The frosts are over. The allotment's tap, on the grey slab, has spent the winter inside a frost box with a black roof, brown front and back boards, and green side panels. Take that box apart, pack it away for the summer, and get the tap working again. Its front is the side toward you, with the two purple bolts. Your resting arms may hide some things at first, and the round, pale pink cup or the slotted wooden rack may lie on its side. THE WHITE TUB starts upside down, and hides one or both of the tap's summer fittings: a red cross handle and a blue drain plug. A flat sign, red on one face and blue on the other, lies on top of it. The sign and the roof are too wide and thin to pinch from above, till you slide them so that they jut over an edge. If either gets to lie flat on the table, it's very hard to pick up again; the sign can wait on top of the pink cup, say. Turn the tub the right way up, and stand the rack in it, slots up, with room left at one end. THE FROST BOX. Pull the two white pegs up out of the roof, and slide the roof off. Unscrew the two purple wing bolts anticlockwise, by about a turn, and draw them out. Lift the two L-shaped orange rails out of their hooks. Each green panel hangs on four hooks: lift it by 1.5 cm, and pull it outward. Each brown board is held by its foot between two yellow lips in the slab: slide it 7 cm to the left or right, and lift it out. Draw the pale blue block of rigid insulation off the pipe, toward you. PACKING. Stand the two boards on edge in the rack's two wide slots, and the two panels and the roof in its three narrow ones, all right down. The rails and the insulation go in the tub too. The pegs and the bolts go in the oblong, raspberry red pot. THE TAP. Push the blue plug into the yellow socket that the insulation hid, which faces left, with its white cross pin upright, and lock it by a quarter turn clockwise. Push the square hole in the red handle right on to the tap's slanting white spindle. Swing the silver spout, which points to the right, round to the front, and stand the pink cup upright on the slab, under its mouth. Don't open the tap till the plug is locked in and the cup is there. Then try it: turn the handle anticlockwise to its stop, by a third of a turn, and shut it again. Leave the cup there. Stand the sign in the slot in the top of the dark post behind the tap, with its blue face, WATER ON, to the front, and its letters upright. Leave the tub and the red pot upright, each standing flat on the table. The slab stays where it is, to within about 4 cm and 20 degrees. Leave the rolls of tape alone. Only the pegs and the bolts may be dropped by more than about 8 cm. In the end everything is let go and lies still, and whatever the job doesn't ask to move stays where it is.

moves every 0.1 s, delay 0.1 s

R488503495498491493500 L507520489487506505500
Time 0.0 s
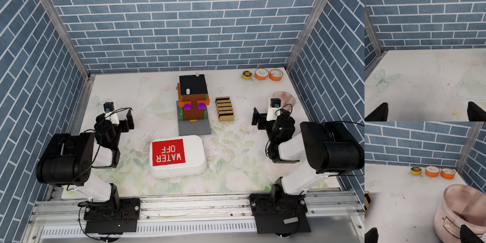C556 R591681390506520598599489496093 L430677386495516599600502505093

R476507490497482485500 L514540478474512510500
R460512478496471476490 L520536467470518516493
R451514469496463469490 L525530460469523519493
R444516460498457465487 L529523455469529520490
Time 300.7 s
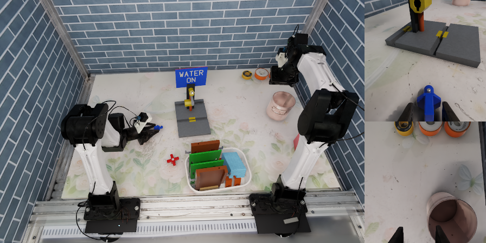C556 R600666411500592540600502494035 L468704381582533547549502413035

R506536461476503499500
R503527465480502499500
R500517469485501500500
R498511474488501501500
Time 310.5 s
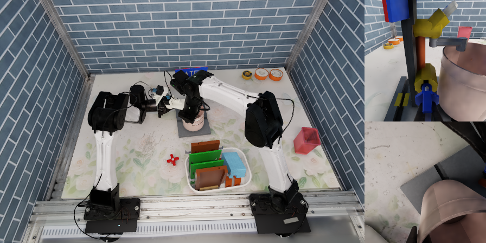C556 R504685377486599507540499591004 L495687403599506512512500401008

R502507496496496499497 L502498501
R502507494496498499497 L501498501
R502507495496499499497
R502507495496499499497
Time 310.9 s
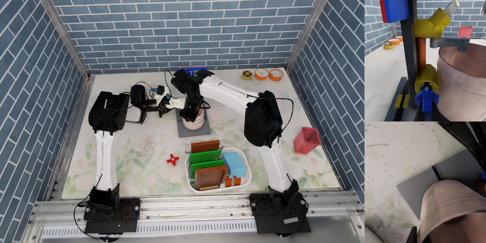C556 R504685377486599507537499593004 L496687403599506512512500401008

R502506495496499500497
R502506495496500500497
R501504495496500500497
R501504495497500500497
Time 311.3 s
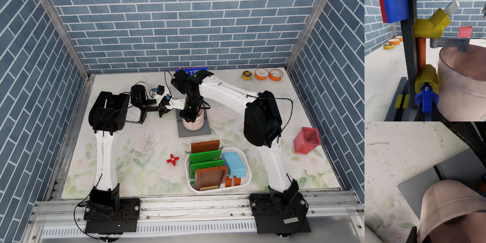C556 R504685377486599506537500593004 L496687403599506512512500401008

R500504495497500500497
R500503497
R500503497
R500503498
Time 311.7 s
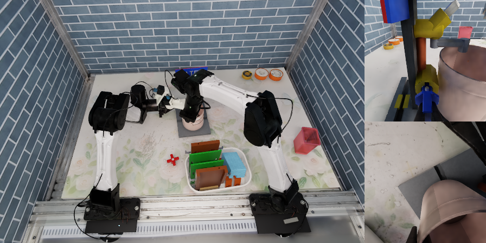C556 R504685377485599505537501593004 L496687403599506512512500401008

R501503498
R501503498
R501503498
R501503498
R501503498
R501503498
R501503498
R501503499
R501503499
R501503498
R501503499
R501503498
R501503499499500499527 L503499500
R501502499499500499527 L506499501
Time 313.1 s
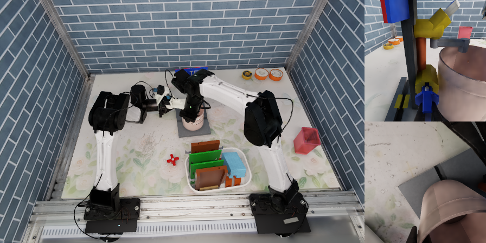C556 R504686377485599504537502593012 L496687403599506512512500401008

R501501500500500500518 L509499501
R499492504503500502500 L511499502
R503476501503500501500 L514499501
R507465498502500500500 L515499501
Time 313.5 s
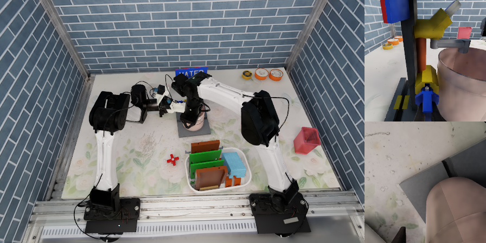C556 R506690375489599499537505593030 L496687403599506511511499401008

R504448506506503503500 L512499501
R500435516512506508500 L510499501
R520440510513514509505 L508499501
R543449498513522508505 L507499501
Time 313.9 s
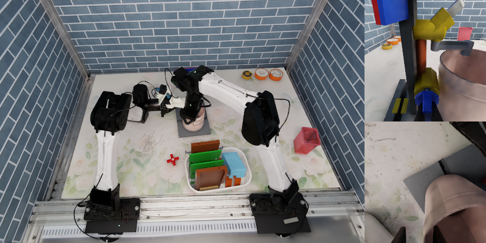C556 R505680375485599502539504592032 L498687403599506511511498401008

R569457485512530507509 L507499501
R580461485514535507507 L507499500
R580464487517538508509 L506499500
R578467488518538508506 L504499500
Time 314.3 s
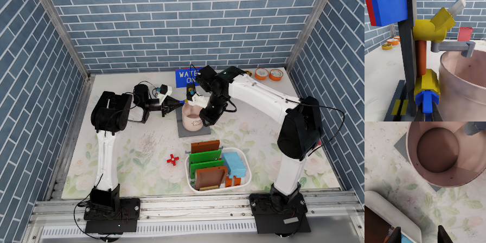C556 R528672366486599509561502579042 L499687403599507511511498401008

R576470488518538509509 L503499500
R576471488517537508507 L503499500
R571472490517535508509 L503499500
R566474491516532507505 L503499500
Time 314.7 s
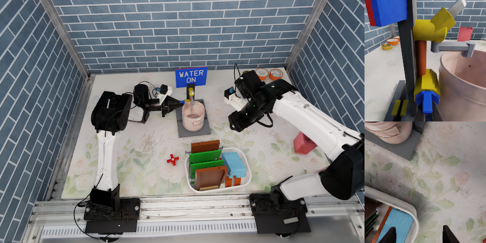C556 R557664357485595529589500546055 L499687403599506511512498401008

R553479494514525504505 L503499500
R541484496511520503500 L503499500
R527488499508513501500 L503499500
R520491500507510500500 L503499500
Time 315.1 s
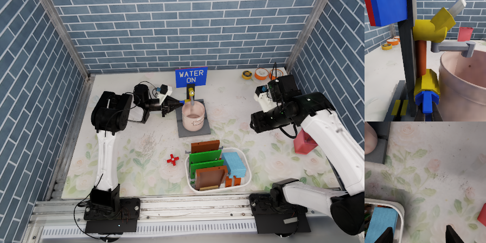C556 R571660354489591540597501525059 L499687403599506511511498401008

R513492502506507500500 L503499500
R509492502506505499500 L503499500
R506492504506503499500 L503499500
R506492504505503499500 L503499500
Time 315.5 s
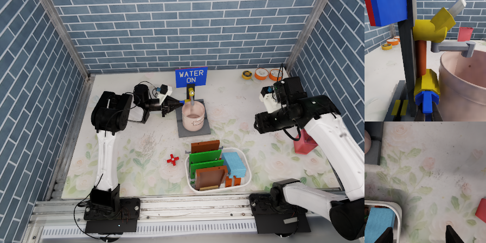C556 R573660354490591541598501522059 L499687403599506511511498401008

R505492504505503499500 L503499500
R505492504505503499500 L503499500
R505492504505502499500 L503499500
R504493504505502500500 L503499500
R502495505503501500500 L503499500
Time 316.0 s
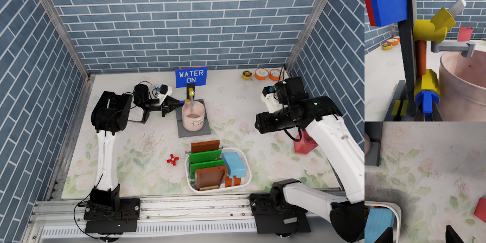C556 R574659353490590543598501520059 L499687403599506511511498401008

R500497504 L503499500
R499499503 L503499500
R499499503 L503499500
R499500502 L503499500
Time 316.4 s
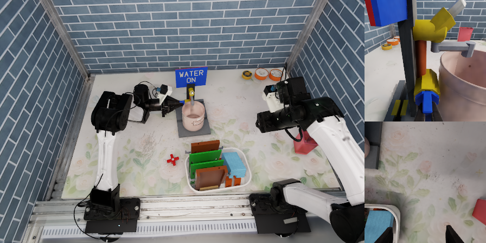C556 R575658354491589545598500520059 L499687403599506511511498401008

L503499500
L503499500
L503499500
L503499500
L503499500510500500493
L503499500519500501493
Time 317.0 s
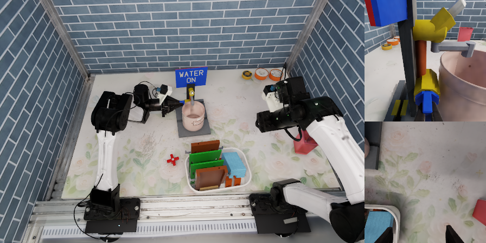C556 R575658355491589545598500520059 L499687403599506511511499401008

L503499500533500502493
L503499500543499503493
L503499500550499503493
L503499500554498504493
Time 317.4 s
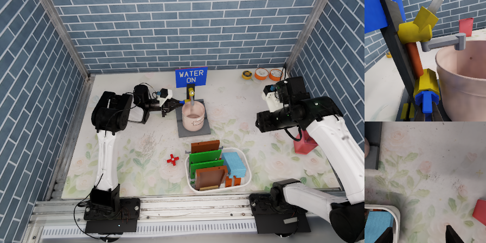C556 R575658355491589545598500520059 L499687404599506512510524404008

L503499500556498504493
L503498500558498504493
L503499500559498504493
L503499500559498504493
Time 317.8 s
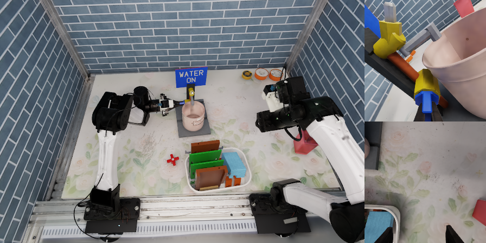C556 R575658355491589545598500520059 L499687404599504515507571430008

L503499500559498504493
L503499500559498504493
L503499500553497504493
L503499500547497504493
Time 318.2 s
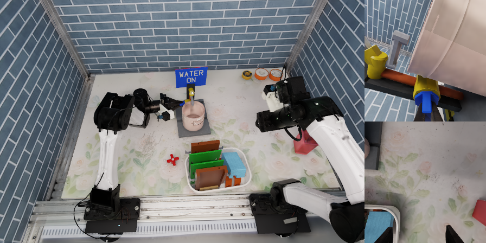C556 R575658355491589545598500520059 L499687404599501515504595468008

L503499500537497503493
L503499500528498502493
L503500499518498501493
L503500500510498501493
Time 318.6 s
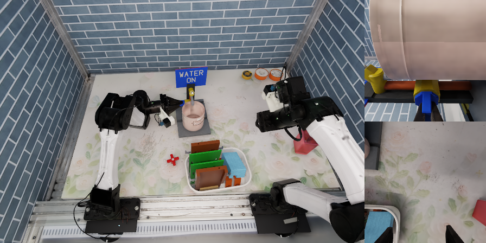C556 R575658355491589545598500520059 L499687404599500516500600504008

L503500500506498500493
L503499500503498500493
L503499500502498500493
L503499500
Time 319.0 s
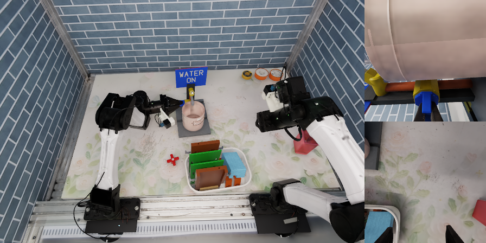C556 R575658355491589545598500520059 L499687404599499516500600507008

L503499500
L503500499
L503499499501499500530
L503499499501499500530
L502501500500498500521
L498505502496498501500
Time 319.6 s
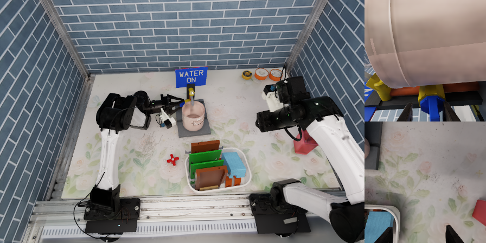C556 R575658355491589545598500520059 L500686403599498515500599513037

L498506502495498501500
L498506502495498501500
L489506500494498501500
L479507498494499501500
L469510495485496502500
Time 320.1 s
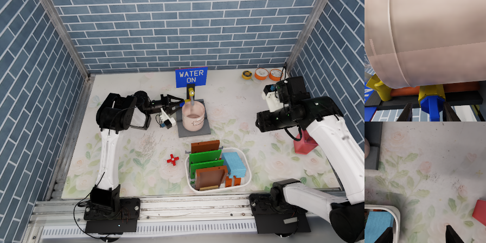C556 R575658355491589545598500520059 L500686403599498515500599513037

L460514494476492502500
L464515480461488503505
L473515469450485504505
L482517454440483507507
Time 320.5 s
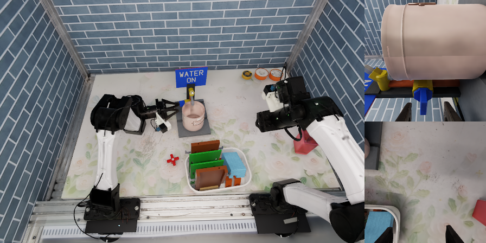C556 R575658355491589545598500520059 L493689395597504522498599489041

L487521448435481509505
L486527443432478513507
L483533439430475517505
L478536438431473521507
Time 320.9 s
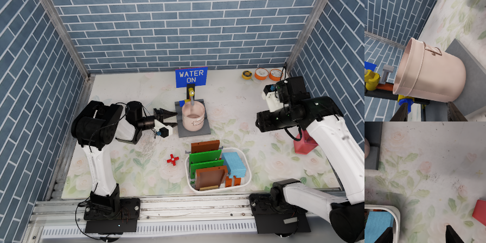C556 R575658355491589545598500520059 L493687377593524529497581442050

L475538436432472524505
L471540437435470528507
L467542435436469532505
L464541438441467536507
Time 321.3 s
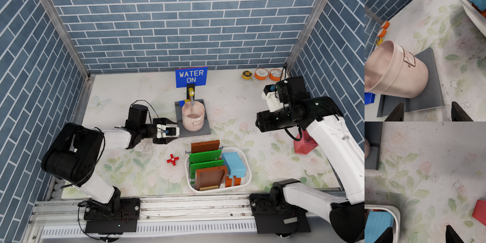C556 R575658355491589545598500520059 L493688361579555528501544410058

L463534444447466539505
L467525450458468539507
L469520454466471538505
L469517461475476533505
